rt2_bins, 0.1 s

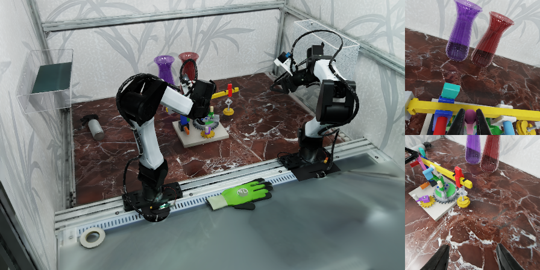R 235 -267 221, 64 58 -50, 67 -74 0, 52. L 315 66 176, 95 -8 -30, 2 -95 31, 14. Camera -805 397 861, 76 -26 -60, -32 -95 0

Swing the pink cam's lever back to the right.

0 128 128 128 128 128 128 114 128 125 129 138 128 128 227
